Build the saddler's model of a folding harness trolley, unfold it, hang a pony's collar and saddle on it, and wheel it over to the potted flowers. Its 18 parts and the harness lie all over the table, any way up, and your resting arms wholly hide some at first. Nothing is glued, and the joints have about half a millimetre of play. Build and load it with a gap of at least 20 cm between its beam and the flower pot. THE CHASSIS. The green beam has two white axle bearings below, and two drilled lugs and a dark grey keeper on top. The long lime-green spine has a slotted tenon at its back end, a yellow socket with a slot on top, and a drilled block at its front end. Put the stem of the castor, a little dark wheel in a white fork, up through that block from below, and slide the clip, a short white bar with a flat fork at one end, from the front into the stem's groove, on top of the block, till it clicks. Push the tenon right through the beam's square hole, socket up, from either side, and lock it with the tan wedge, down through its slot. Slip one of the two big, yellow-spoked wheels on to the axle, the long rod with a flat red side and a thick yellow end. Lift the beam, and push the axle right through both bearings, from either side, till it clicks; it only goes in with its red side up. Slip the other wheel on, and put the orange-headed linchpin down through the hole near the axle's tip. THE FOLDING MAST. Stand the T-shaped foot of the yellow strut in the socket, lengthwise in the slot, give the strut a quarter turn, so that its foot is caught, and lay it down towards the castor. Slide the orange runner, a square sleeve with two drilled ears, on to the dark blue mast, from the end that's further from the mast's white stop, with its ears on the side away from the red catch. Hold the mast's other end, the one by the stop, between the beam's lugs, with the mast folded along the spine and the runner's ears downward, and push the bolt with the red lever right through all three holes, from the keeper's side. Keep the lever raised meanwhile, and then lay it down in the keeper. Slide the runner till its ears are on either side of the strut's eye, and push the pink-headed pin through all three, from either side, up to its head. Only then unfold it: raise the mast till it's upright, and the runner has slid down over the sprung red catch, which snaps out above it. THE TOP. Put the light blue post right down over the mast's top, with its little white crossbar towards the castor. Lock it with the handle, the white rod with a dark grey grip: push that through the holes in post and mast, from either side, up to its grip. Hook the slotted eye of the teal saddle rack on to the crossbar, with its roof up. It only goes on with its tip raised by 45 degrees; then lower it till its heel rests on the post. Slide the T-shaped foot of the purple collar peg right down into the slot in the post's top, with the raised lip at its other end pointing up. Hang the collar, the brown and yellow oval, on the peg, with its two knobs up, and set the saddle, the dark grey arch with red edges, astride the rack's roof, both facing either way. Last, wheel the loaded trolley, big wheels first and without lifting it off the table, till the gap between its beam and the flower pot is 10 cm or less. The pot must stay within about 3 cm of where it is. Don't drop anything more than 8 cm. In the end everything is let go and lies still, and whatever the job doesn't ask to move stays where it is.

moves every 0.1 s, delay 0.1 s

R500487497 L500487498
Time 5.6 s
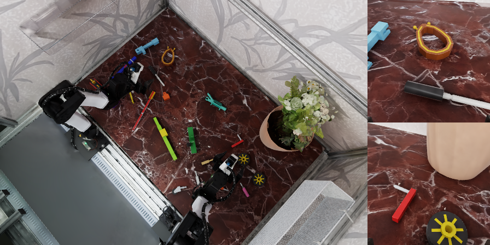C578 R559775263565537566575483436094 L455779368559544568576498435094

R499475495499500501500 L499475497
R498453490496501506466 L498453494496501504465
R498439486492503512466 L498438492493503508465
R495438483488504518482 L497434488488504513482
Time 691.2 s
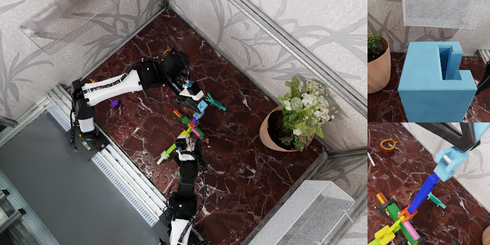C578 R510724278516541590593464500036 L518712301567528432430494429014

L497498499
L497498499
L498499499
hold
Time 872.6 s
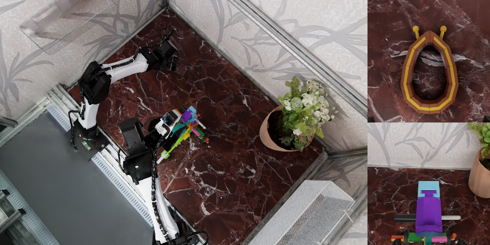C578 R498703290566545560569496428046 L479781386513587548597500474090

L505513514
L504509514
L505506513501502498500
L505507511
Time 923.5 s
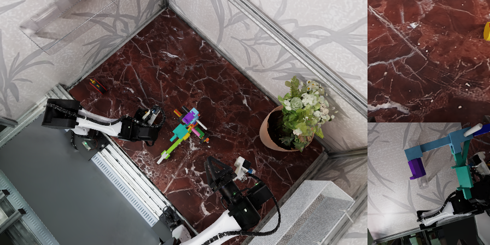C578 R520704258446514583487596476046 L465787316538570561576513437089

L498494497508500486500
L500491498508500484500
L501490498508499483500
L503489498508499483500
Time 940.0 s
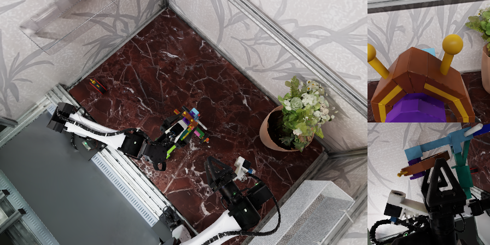C578 R520704258446514583487596476046 L506715295571513569568511428067

hold
L499500501500499500523
L499500501500499500523
L500500500500500501521
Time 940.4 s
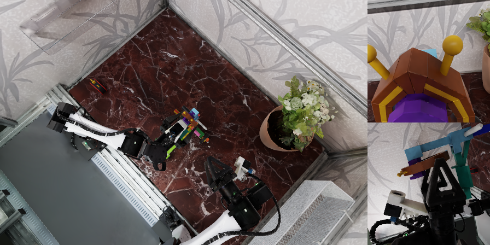C578 R520704258446514583487596476046 L506715295571513569569510428077

hold
hold
hold
hold
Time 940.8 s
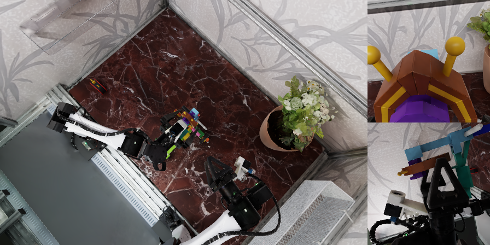C578 R520704258446514583487596476046 L506715295571513570569511428088

hold
hold
L501498499
L501498499
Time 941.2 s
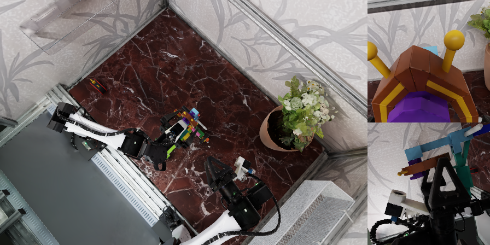C578 R520704258446514583487596476046 L506716295570514570569512428088

L501498499
hold
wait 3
L496500494
L491499488
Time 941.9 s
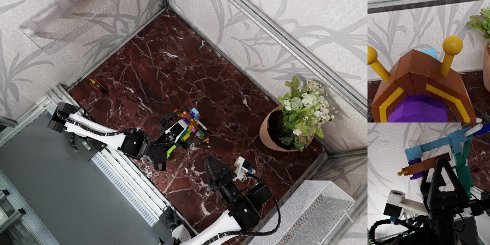C578 R520704258446514583487596476046 L506715295571514569569511428088

L487499485
L483497484
L480495487
L478493490
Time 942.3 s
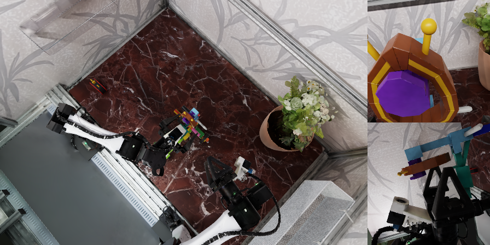C578 R521704258446514583487596476046 L505716290572515568567512427088

L474489498499495499500
L470486505497492499500
L462487517496489499500
L455489525495486499500
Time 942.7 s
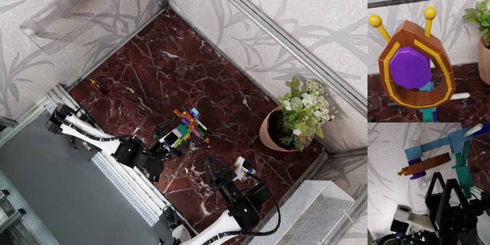C578 R521704258446514583487596476046 L500716288570517570569512428088

L450494530495485500500
L449498532496485500500
L448503533496486501500
L446505533497486501500
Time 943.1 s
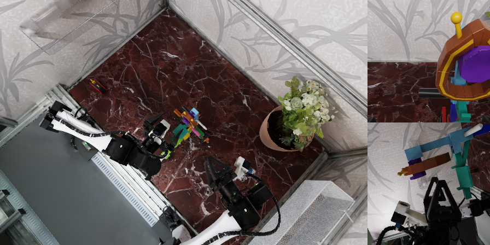C578 R521704258446514583487596476046 L489715294562523575576506436088

L457502528499488501500
L458503528499488501460
L457504529499488501460
L452504532499487500467
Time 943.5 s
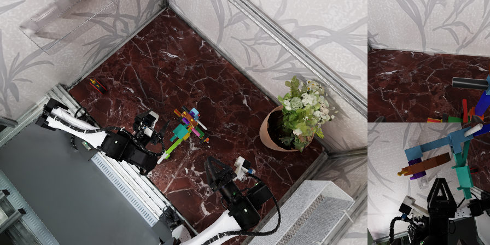C578 R521704258446514583487596476046 L479718301553528580583505444060

L460502526500490500488
L459507525500490501494
L458511526499489503500
L454515529498488503500
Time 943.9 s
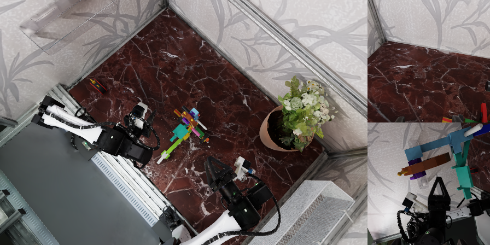C578 R521704258446514583487596476046 L469719308544530584588500453038

L462511524499491503500
L461511523499491503500
L460513523499490503500
L455517527498488504500
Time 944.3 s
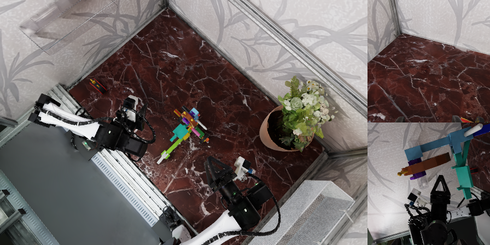C578 R521704258446514583487596476046 L459723315535534587593499463038

L463513521499491504500
L463513521498490503500
L461515522498489503500
L455519526498487504500
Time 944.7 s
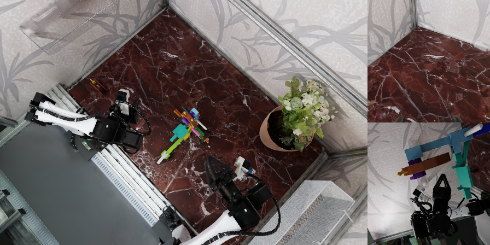C578 R521704258446514583487596476046 L450728322525538589597497474038

L464514519499491504500
L465514518499491504500
L464516519499490504500
L457521523498487505500
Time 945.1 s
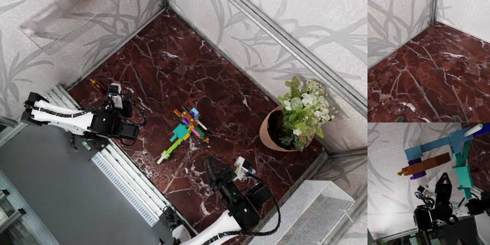C578 R521704258446514583487596476046 L441732328514541590599496486038

L467516517498490504500
L469517515498490503500
L468520516498489503500
L461524520498487503500
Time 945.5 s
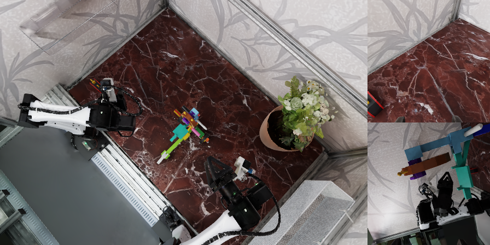C578 R521704258446514583487596476046 L431738334501544590600496500038

L460525520498486503500
L462525519497486503500
L468524516497487504500
L469526516497486504500
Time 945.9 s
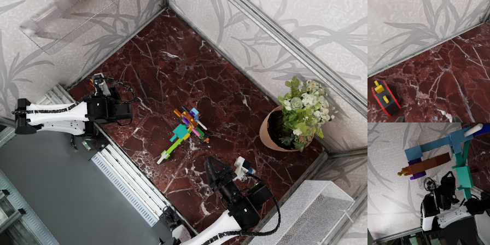C578 R521704258446514583487596476046 L419745341485548587598495520038

L469528515497486503500
L472525512498488503500
L473526511498487503500
L474526511498485503500
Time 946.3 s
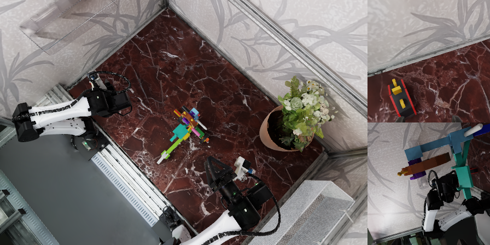C578 R521704258446514583487596476046 L410753347469550581592496538038

L478523509498488504500
L481523506498488504500
L483521503499488503500
L482521502499487503500
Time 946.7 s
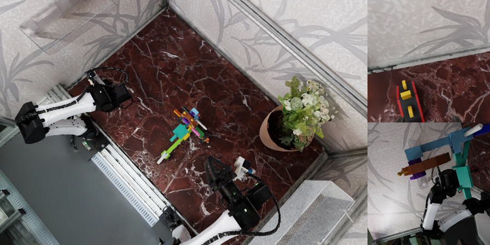C578 R521704258446514583487596476046 L405759350457552574585497552038

L484517500500490503500
L485514498500491502500
L487512497500491503500
L487512496499490504500
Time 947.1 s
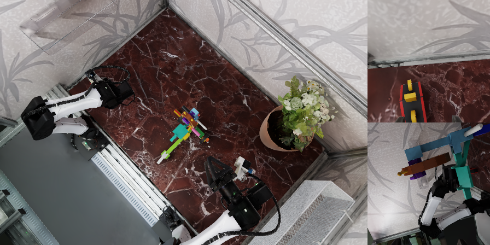C578 R521704258446514583487596476046 L402764352449552568579497562038

L487511495499491504500
L488507495500491503500
L489505495500490503500
L489505495499488504500
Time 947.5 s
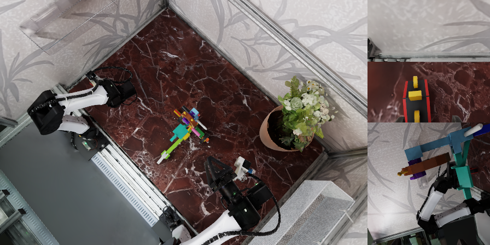C578 R521704258446514583487596476046 L401769352442552563572497569038

L489502494499491505500
L489499493499495505500
L489496492498498505500
L490496493498499505500
